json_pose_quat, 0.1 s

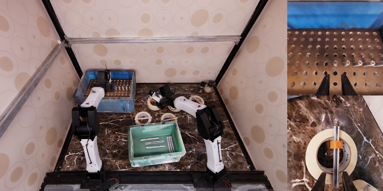R 489 -46 72, 53 28 -80, 77 -54 33, 25. L 569 304 159, 72 -1 -70, -1 -100 0, 22. Camera -126 66 886, 64 0 -77, -1 -100 0
{"right": {"position": [0.489, -0.046, 0.072], "rotation": [0.015, 0.819, 0.478, 0.317], "gripper": 0.025}, "left": {"position": [0.569, 0.304, 0.159], "rotation": [0.004, 0.921, -0.007, 0.389], "gripper": 0.022}}

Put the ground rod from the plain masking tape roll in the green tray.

{"right": {"position": [0.494, -0.040, 0.082], "rotation": [0.014, 0.813, 0.474, 0.337], "gripper": 0.026}, "left": {"position": [0.569, 0.304, 0.158], "rotation": [0.004, 0.921, -0.007, 0.388], "gripper": 0.020}}
